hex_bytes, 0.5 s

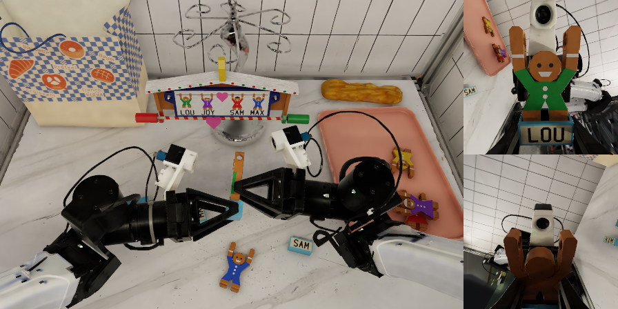R 19 474 251, -99 -8 9, -6 96 28, 37. L 0 482 216, 99 1 13, 4 -96 -26, 48. Camera 714, 1 83 56, 100 -1 0

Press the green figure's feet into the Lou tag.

7FC8008038017EF7FFFFF68D7DA7A681E8217D6F89
